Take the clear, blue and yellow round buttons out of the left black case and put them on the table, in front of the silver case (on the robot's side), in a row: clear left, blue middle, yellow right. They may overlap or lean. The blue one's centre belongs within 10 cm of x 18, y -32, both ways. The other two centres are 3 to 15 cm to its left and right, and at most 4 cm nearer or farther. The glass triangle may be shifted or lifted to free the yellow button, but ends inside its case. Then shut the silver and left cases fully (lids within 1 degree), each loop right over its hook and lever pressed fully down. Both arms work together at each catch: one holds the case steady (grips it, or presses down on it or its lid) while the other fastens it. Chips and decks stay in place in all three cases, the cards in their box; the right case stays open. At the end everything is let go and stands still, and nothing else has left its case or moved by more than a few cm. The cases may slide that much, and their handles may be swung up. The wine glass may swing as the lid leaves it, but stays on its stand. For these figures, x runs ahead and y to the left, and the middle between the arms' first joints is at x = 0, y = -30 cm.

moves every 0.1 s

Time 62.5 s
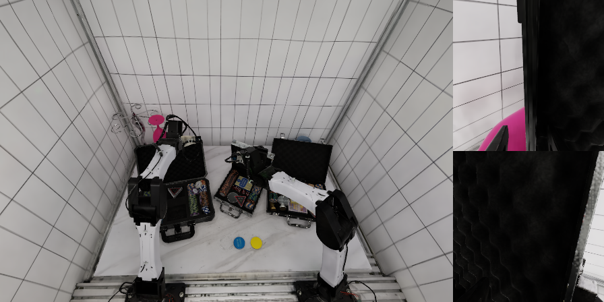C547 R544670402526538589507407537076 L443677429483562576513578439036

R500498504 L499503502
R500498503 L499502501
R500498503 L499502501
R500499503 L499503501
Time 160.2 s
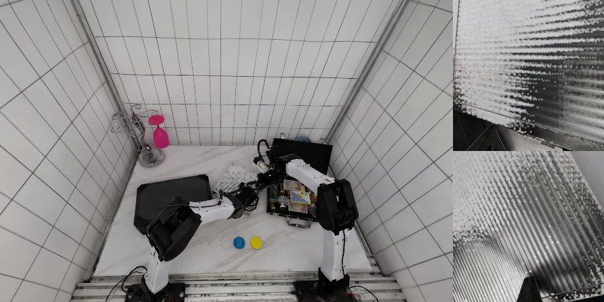C547 R544705380457590511580532551000 L507712360484580558582543463060

R521548467480501487500 L504500495499500502475
R520548467480501487500 L510501491499500502475
R521548467480501487500 L506499493500500503487
R521548467480501487500 L501496498501499503500
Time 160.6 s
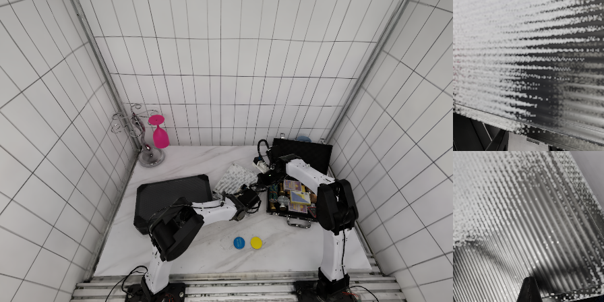C547 R544705380457590511580532551000 L509714358485581556582542462036

R521548467480501487500 L497488493
R521548467480501487500 L496482487
R521548467480501487500 L496483487505501497500
R521548467480501487500 L495484491508502491500
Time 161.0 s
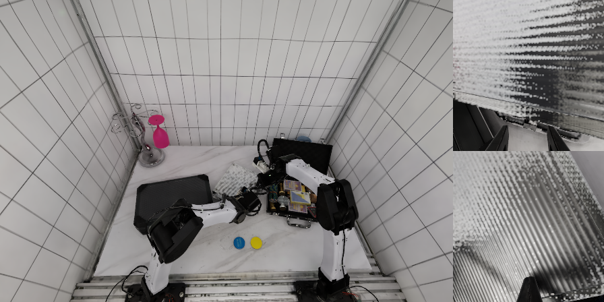C547 R544705380457590511580532551000 L507714354485581556582542462036

R521548467480501487500 L497486497512502485500
R521548467480501487500 L505488504515503480500
R521548467480501487500 L510489507517504477500
R521548467480501487500 L513488509517505475500
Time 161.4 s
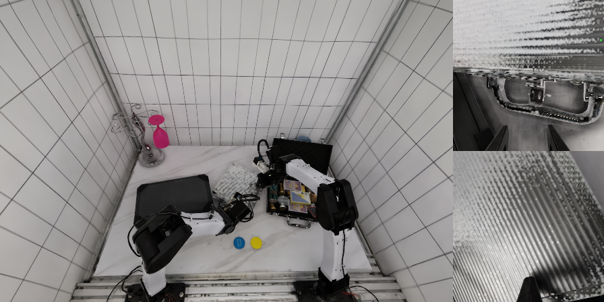C547 R544705380457590511580532551000 L504716351494578563586535464036

R521548467480501487500 L514486512518505473500
R521548467480501487500 L517483513518506472500
R521548467480501487500 L518481513519506472500
R521548467480501487500 L519479513519506473500
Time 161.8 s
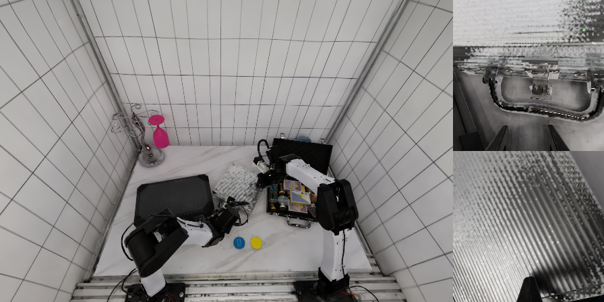C547 R544705380457590511580532551000 L503720350511569571591521465036

R521548467480501487500 L518477512515505479500
R521548467480501487500 L517477512511504486500
R521548467480501487500 L516478512509503491500
R521548467480501487500 L511484508506503495500
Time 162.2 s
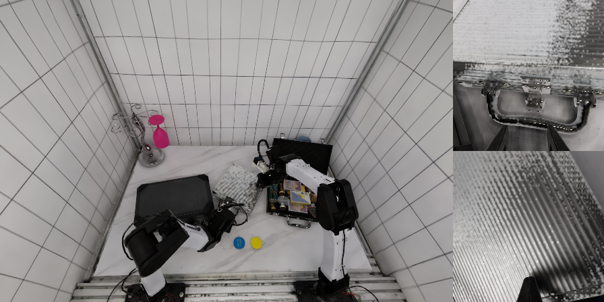C547 R544705380457590511580532551000 L506717352522559577593511465036

R521548467480501487500 L508488506504503497500
R521548467480501487500 L506491504503502498500
R521548467480501487500 L505492504503502499500
R521548467480501487500 L503493503
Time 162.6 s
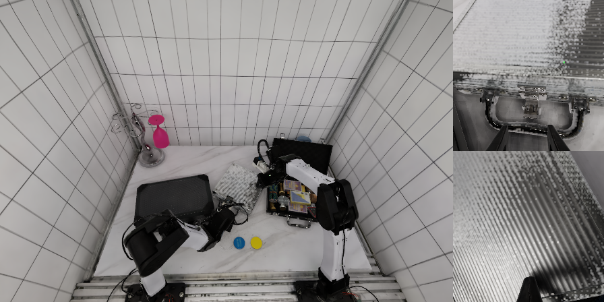C547 R544705380457590511580532551000 L507716353524557578593510464036

R521548467480501487500 L503494502
R521548467480501487500 L502496502
R521548467480501487500 L501496501
R521548467480501487500 L501496501
